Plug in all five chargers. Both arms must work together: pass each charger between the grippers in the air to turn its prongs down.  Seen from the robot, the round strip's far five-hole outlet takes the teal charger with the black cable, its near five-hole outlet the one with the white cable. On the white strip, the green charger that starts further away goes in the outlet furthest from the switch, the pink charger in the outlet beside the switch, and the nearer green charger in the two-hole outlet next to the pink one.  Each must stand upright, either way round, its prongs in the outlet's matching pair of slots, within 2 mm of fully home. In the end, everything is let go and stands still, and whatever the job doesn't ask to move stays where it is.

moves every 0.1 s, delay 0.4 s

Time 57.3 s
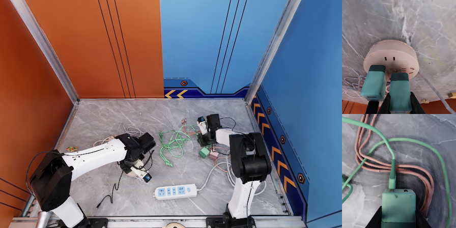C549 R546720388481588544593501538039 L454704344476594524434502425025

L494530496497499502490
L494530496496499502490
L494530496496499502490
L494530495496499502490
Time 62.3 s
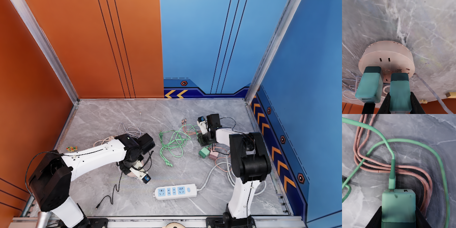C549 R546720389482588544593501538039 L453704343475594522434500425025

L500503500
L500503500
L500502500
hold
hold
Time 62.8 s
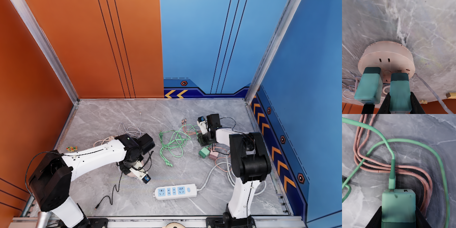C549 R546720389482588544593501538039 L453705343475594522434500425025

hold
hold
hold
L500506499
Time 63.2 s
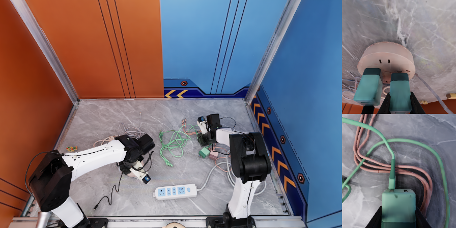C549 R546720389482588544593501538039 L453705343475594522434500425025

L500510499
L500512499
L501510500
L501512500
L500514500
L500517499
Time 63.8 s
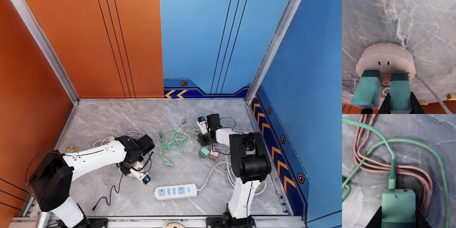C549 R546720389482588544593501538039 L453706343475594523434501425025

L500519499
L500516500
L499515499
L499515499
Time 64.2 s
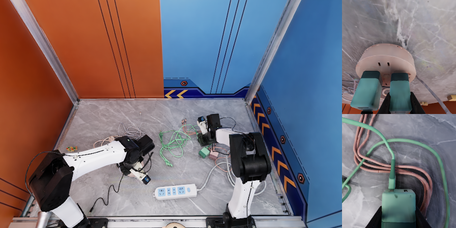C549 R546720389482588544593501538039 L453708343476594523434501425025

L499515499
L499515499
L499515499
L499515499
L499515499
L499515499
L499515499
L499515499
L499515499
L499515499
L499515499
R500485499 L499512499500499500514
R500470499 L500509499500500500513
R500468499 L500507500500500500510
R496455502506497501490 L503496502
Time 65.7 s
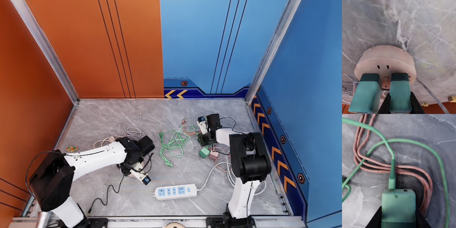C549 R546720389482588544593500538039 L453708343476594523434501425025

R493446504510495501490 L503491502
R492445505512493501490 L503489502
R486440502516488502490 L505475500
R480439498520483502490 L507462499
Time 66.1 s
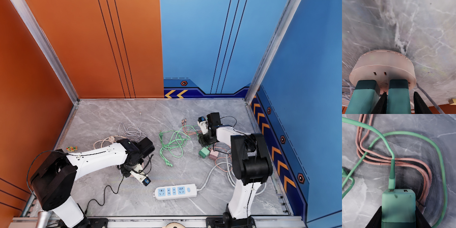C549 R547717386483590539593501537039 L453710343475594523434501425037

R476450493521480503490 L511451497500499497500
R474464489520479503490 L512446493499497495500
R476480491517482503490 L510451490498497496500
R475483493519480503490 L512461490495492493500
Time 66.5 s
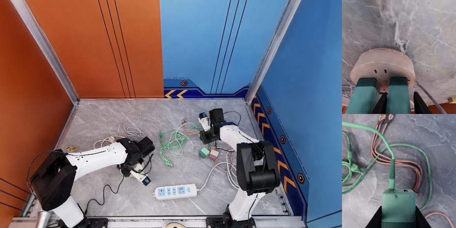C549 R546703384481587546590497543039 L453707343475594522434500425037

R472479494523478503490 L514469492492487491500
R470474493526476504490 L518475495490483488500
R468470494528475504490 L520482498488480487500
R467469494529474504490 L519486499486478487500
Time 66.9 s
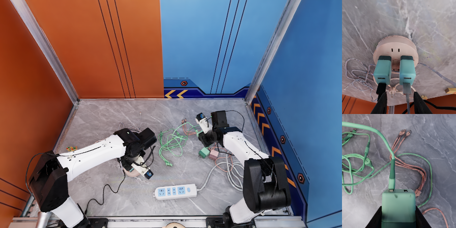C549 R542698377473582550582492557039 L457694344478595522436503423037

R467470493529474504490 L521486499486477486500
R467470491529474504490 L523485499486477485500
R468469490529474505490 L524484498486477484500
R468468489529474505490 L524484498486477484500
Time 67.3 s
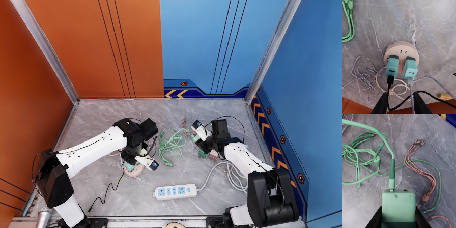C549 R536696371462573556569483570039 L463688345487599511450503413037

R468468488530473505490 L525484499486477484500
R467468487530473504490 L526484499486477484500
R467468485529473504490 L527483499485477483500
R467468484529473504490 L528483500485476483500
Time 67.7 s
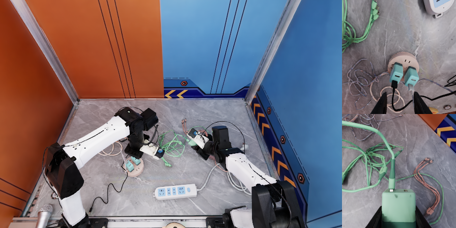C549 R529694365447562558551468580039 L470684348502600497473498404037

R468468482529473505490 L528482501485476483500
R469469480529473505490 L529482501486477483500
R470470479529473505490 L530481502486477482500
R476471485524479505490 L531480503486477482500
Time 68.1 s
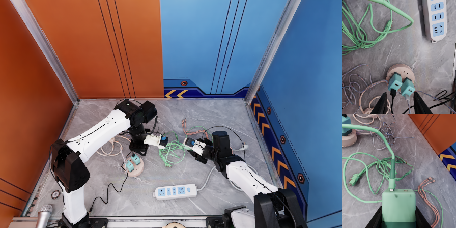C549 R523691361435552556536456582039 L476681349516598489491490401037

R482474491519485505490 L532479506487477481500
R488477495514490505490 L533478508488476481500
R490480496511492505490 L533478509488476480500
R491482496509494504490 L534477510488477480500
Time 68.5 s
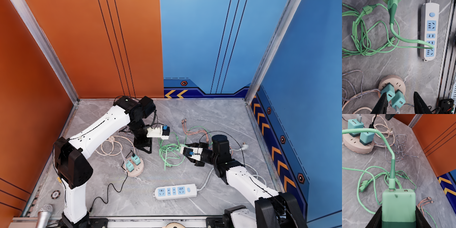C549 R517689355424542549519442579039 L482678350531593483512478403037

R492483497509494504490 L533477510488477480500
R493485498508495504490 L532476509488477479500
R495489499506497503490 L531474508489477479500
R498493500504499502490 L533471509491478479500
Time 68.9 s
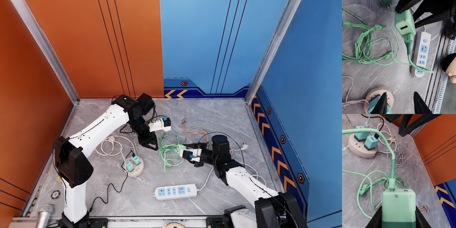C549 R516687355421539548516438577039 L489675353548586482530464412037

R499496501 L536466510494480479500
R500499501 L536471508498486482500
L532477505500492485500
R501502501 L529481501502497488500
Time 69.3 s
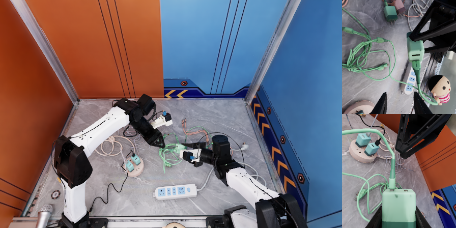C549 R514683354418533547515433573039 L496675356562577485547447429037

R501502501 L525482500503499490500
R501502501 L521484500503500491500
R501502501 L519487499503501492500
R501502501 L518490499502501493500
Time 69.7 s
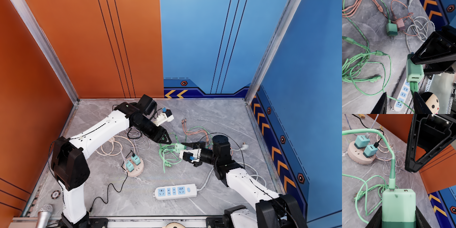C549 R514683354418532547515432572039 L502675358569572490551442436037

R501502501 L518491499502501493500
R501502501 L517492499502501494500
R501502501 L515493499502502494500
R501502501 L513492500502502495500
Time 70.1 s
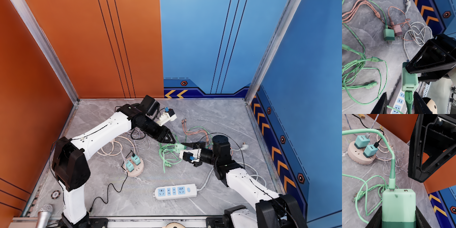C549 R514683354418532547515432572039 L505674358571570491550441437037

R501502501 L511493500502502495500
L510493500502502495500
L510493500502502495500
L510493499502502495500
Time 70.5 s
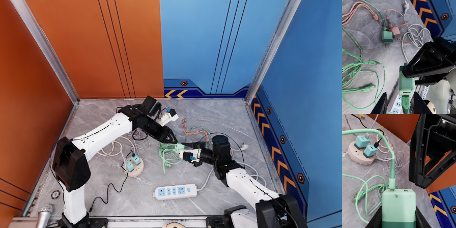C549 R514683354418532547515433572039 L507674358572569492550441437037

L509494499501502496500
L506495498501502497500
L503497499
L501498500
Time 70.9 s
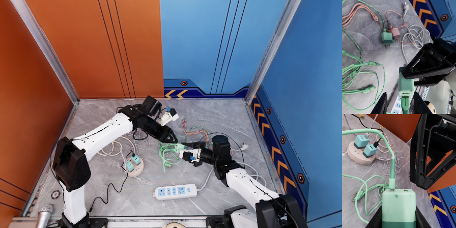C549 R514683354418532547515433572039 L508673359573568492548440436037

hold
hold
hold
hold
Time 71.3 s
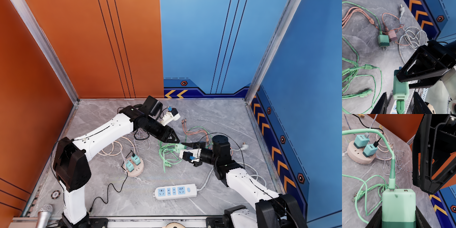C549 R514683354418532547515433572039 L509672358575566492546440435037

L503506496501500500500
L506512493502501499500
L506512493
L506506494504499497500
L506499498506497495500
L504498498506496495500
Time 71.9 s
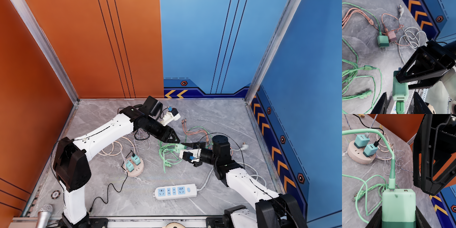C549 R514683354418532547515433573039 L510675357574566491546439435037

R500498500 L504493500507495495500
R500497500 L503490502508495495500
R500497500 L503489503508494495500
R500497500 L503489503508494495500
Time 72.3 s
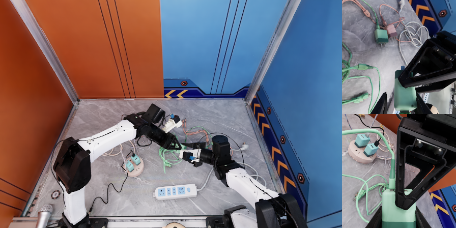C549 R514684354418533547515434573039 L512682354575565489545438435037

R499496500 L503491501507495496500
R499496501 L502492500506496498500
R499495501 L502492500505497499500
R499494502 L501492500504498500500
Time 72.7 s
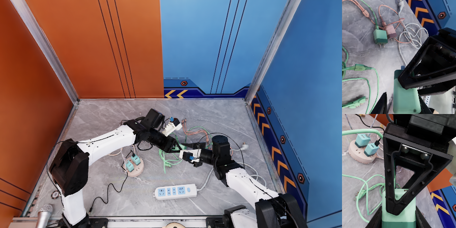C549 R514684354418534547515434574039 L513683353578562494544438435037

R499494502 L499493500503498500500
R499495502 L498493500503498501500
R499495502 L498494500503498501500
R499495501 L498494500503498500500
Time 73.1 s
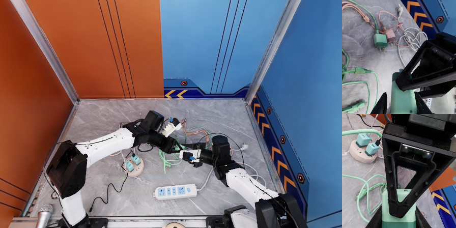C549 R514684354418534547515435574039 L514682353580560496543439434037

R499496501 L499495500
R500497501 L499497500
hold
hold
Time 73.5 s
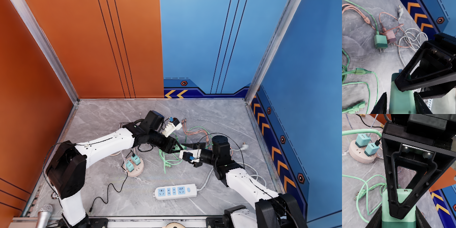C549 R514684354418533547515434573039 L514681353579561498544440433037

hold
L500500501500500500476
L500500501500500500476
L499501501500500501487
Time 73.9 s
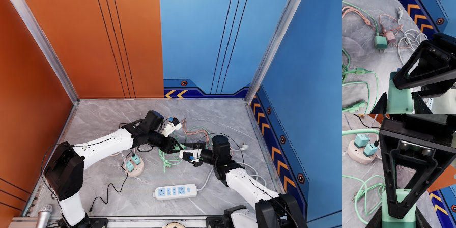C549 R514683354418532547515433573039 L513681353579561499545441433037

L500500500500501500489
L500500500500501500489
L500500500500501500489
hold
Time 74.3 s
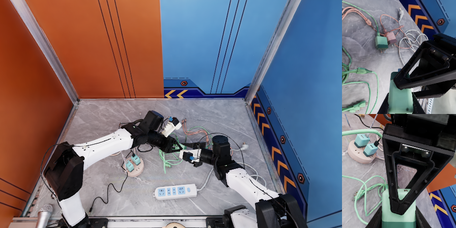C549 R514683354418533547515433573039 L513681353579561500546441433025

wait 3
R499499500499499500518
R499499500499499500518
R500500499499500500514
R501506497
R501506498
R501507498
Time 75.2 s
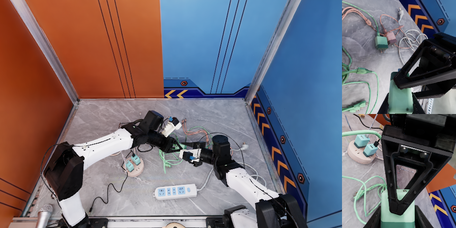C549 R514681355418532547515432572056 L513681353579561500545441433025

R514502491
R526497484
R526498483
R524502483497502499500 L500503500
R520511483492504500500 L499505499
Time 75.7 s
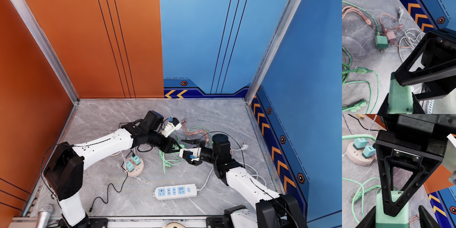C549 R515680354418531547516433572057 L513680353579561499545441432025

R517518489487510502500 L500504500
R513522494485515504500 L500503501
R510526500482520506500 L500503500
R511525506481524506500 L500503501
